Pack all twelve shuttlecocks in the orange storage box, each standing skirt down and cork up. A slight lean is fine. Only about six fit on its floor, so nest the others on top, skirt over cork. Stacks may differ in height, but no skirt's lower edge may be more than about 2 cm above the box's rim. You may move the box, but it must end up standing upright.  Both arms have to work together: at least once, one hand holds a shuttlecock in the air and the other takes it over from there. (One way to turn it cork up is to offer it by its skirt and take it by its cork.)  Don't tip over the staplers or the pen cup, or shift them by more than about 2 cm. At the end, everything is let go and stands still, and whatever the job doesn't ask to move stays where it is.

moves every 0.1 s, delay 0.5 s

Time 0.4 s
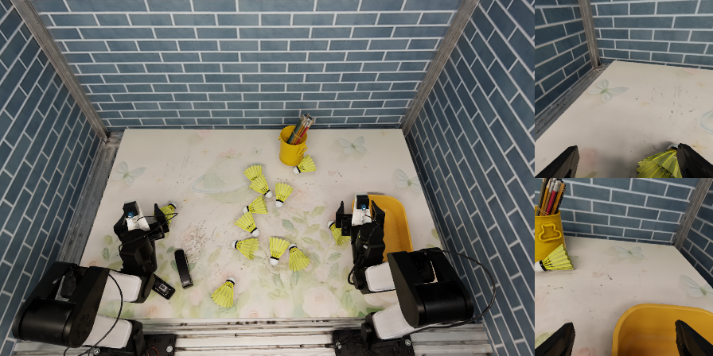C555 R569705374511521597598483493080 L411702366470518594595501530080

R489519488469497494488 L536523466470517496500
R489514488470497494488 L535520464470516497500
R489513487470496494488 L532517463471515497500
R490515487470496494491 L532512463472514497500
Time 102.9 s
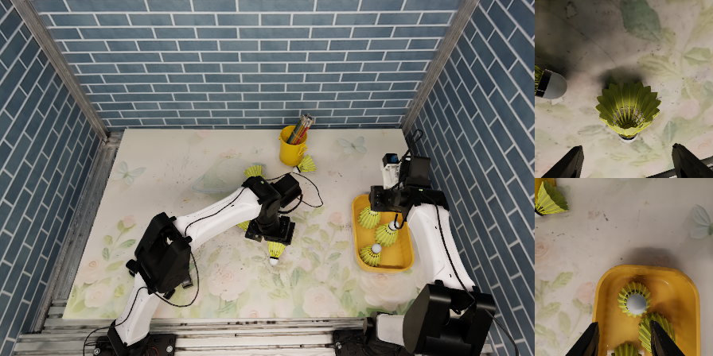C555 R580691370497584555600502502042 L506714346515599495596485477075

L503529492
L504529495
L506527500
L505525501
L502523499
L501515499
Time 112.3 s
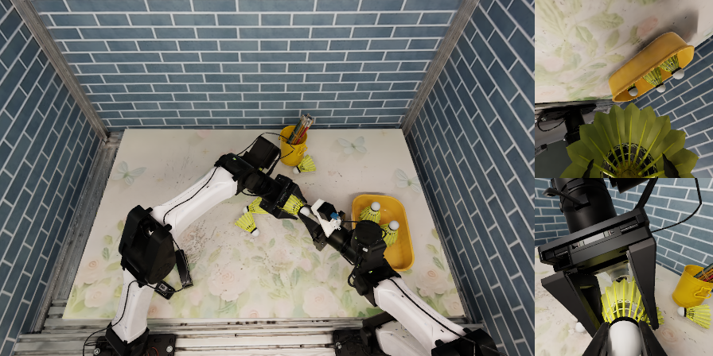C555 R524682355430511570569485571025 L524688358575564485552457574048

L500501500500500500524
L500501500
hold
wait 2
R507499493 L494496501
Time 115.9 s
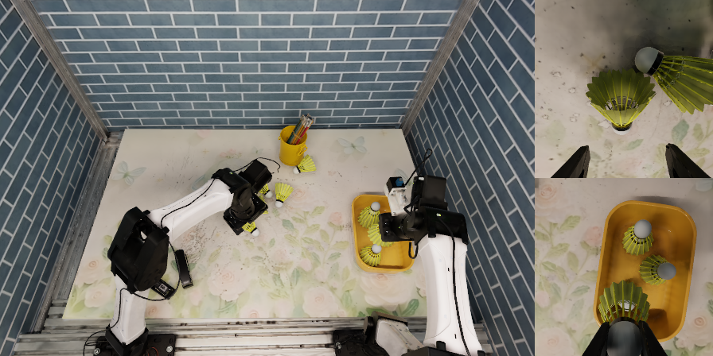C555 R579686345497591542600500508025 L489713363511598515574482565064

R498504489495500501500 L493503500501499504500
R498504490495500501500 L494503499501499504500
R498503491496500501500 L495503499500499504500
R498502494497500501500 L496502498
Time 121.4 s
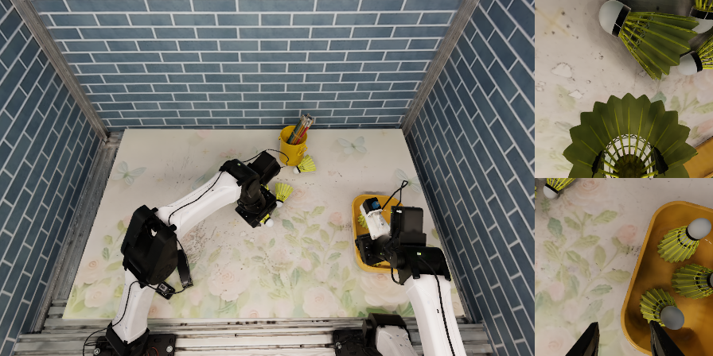C555 R564694338484583554596499529042 L500708361525597504571479567040

R465484503519481504500 L533485474483501483500
R468485504518483504500 L531485477483501484500
R476485506515487504500 L525488480486501487500
R478485507515488504500 L523489484488501488500
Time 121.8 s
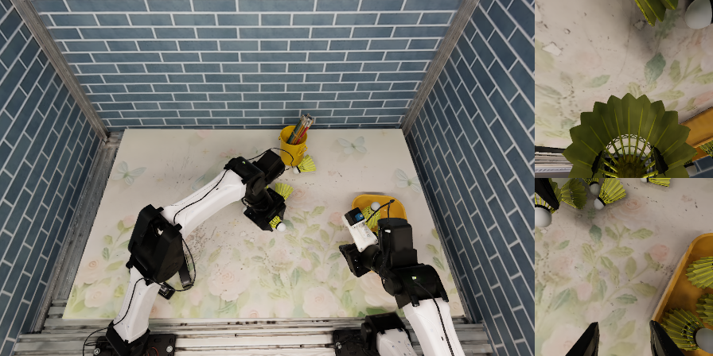C555 R552692335470574561588496548042 L509706356538592489569479570040

R480487508514489503500 L521488485490501489500
R480489507513489503500 L521488486491501489500
R482488506512490503500 L519490487492501490500
R486488506511493503500 L516492489494501492500
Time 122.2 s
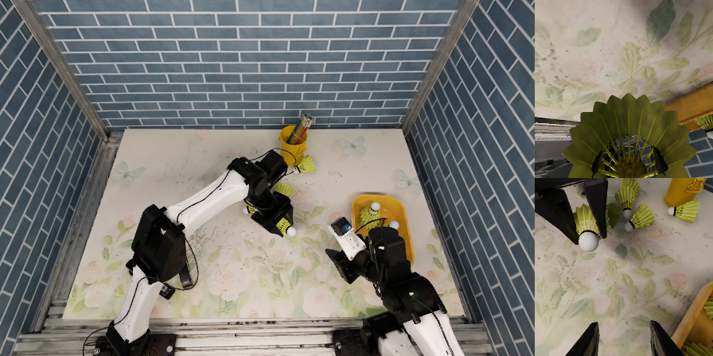C555 R543690334456564563577491563042 L516703350550583476566481572040

R487489507510493503500 L515494489493501493500
R488492508510492503500 L514495488493501493500
R488493509511492503500 L514496488492501493500
R488494509510492503500 L514495488493501493500
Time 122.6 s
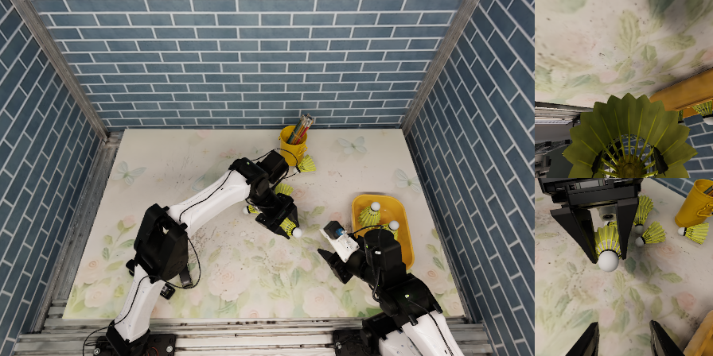C555 R538690334449558564571487569042 L520701348557576469564481574040

R491492508509494502500 L511497488494501495500
R494490507507496502500 L509500489495501497500
R496490505506497502500 L507501489495501498500
R497491504505498502500 L506501490496501498500
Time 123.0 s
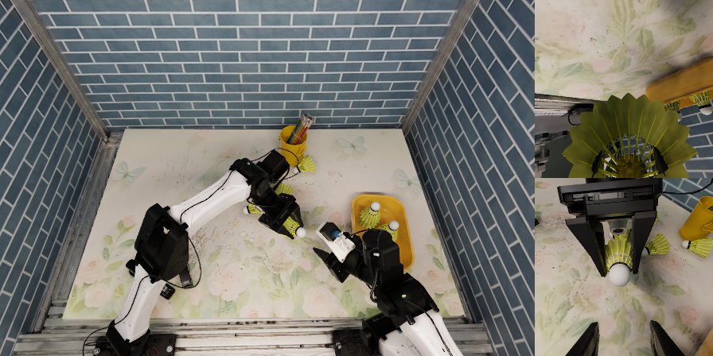C555 R535690335444553563567484573042 L522699347562571467563480575040

R497492504505499502500 L506501490496501498500
R497493504504499501500 L506501491496501498500
R498494503503499501500 L505500492497501499500
R499496502 L503499495
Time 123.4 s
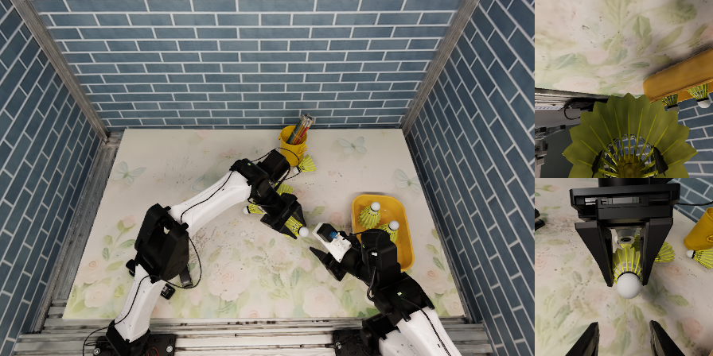C555 R533690336440550562563482575042 L524698347564568465562480575040

R499498501 L501500498
hold
hold
hold
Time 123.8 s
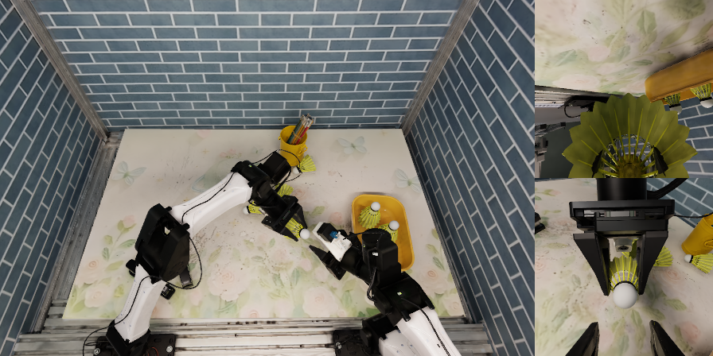C555 R533689337439548563563481575042 L525699345565567463563481576040

hold
R498505503
R494509506
R490513510
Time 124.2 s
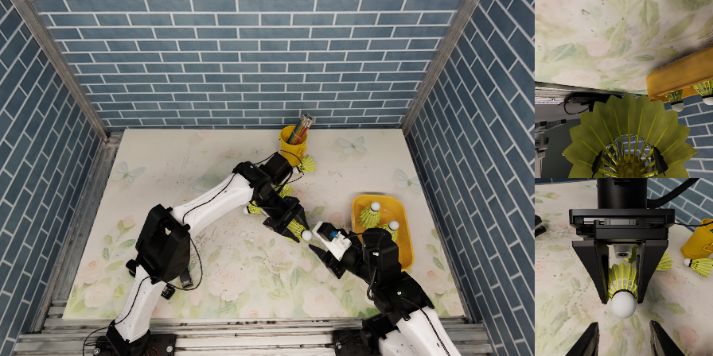C555 R532688337438547563562480576042 L526698344565566462563481576040

R488513514
R489509515
R490504516503503501500
R494500514504504501500
R496499511503504502500
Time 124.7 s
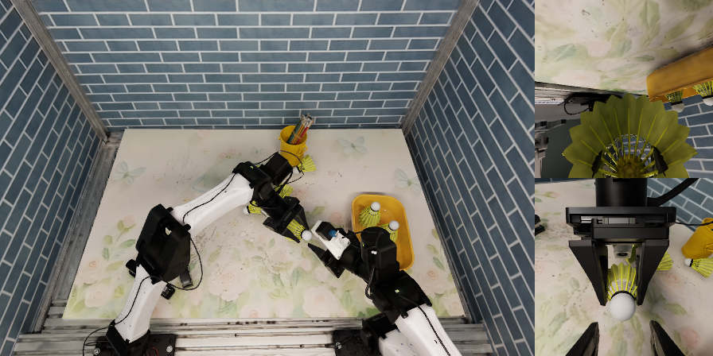C555 R531690338438547563562480576042 L526698344565566462563482576040

R499497507503503502500
R500497505502503501500
R500499503
hold
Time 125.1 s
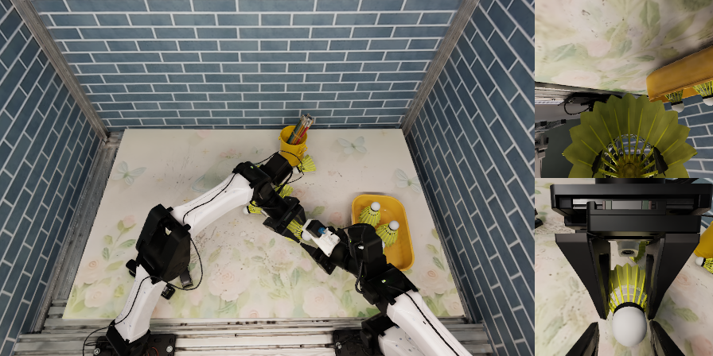C555 R527695342438550560560481578042 L526698344565566462563482576040

R501500501500502500494
R501500501500502500494
R501500501499502500488
R500500500499502500488
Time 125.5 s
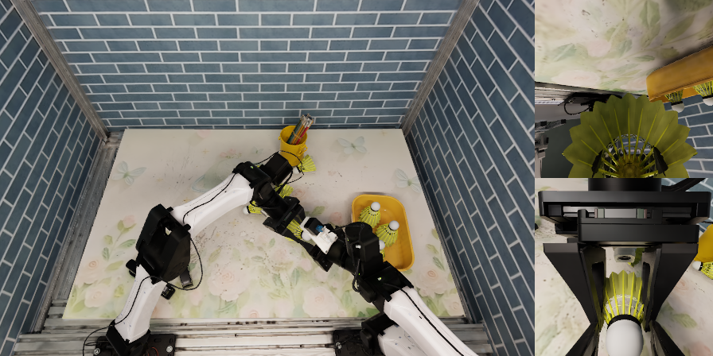C555 R526695344438548562561480577042 L526698344565566462563482576040

R500500500500501500488
R501500500500501500488
R501500500500500500488
R501500500500500500488
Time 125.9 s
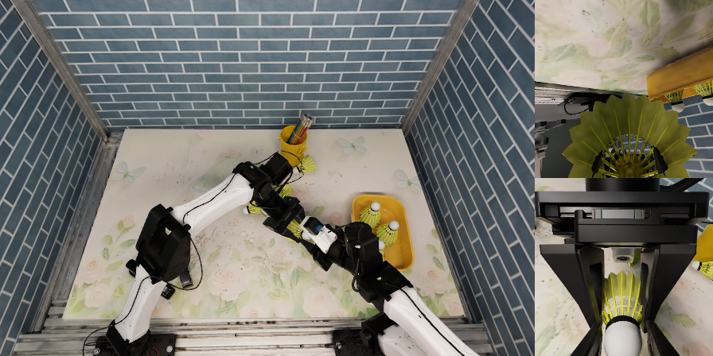C555 R526695344439548563562480576035 L526698344565566462563482576040

R501500500500500500494
R501500500500500500494
R500500500500500500494
R500500500500500500504
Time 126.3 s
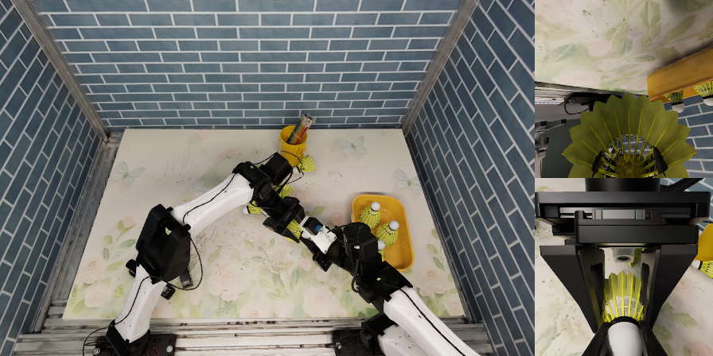C555 R526695344439548563562480576025 L526698344565566462563482576040

hold
hold
L500500500500500500540
L500500500500500500540
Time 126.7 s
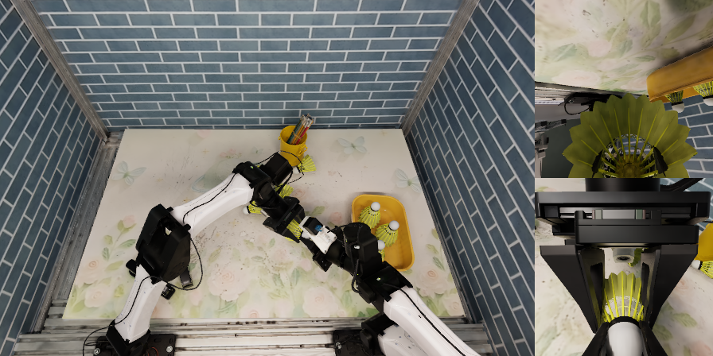C555 R526695344439548563562480576025 L526698344565566462563482576040

L500500500500500500532
L500500500500500500510
L500500500500500500505
hold
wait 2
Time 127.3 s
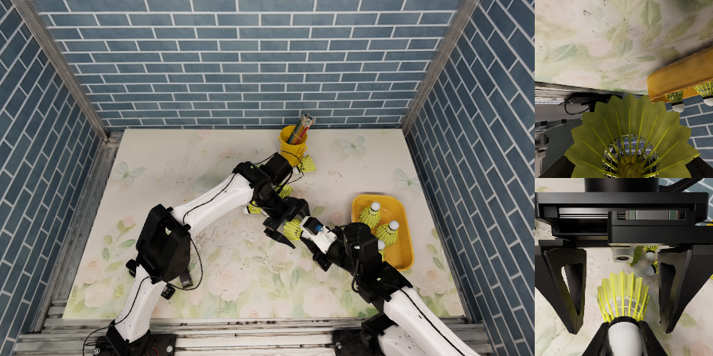C555 R526695344439548563562480576025 L526698344565566462563482576081

R505497495 L494494504
R510494490 L488488507
R518488486 L480479511503502499500
R522485484 L473473516506503498500
R523480488493501499500 L467474513512507498494
R522472492490503499500 L464476506517511498494
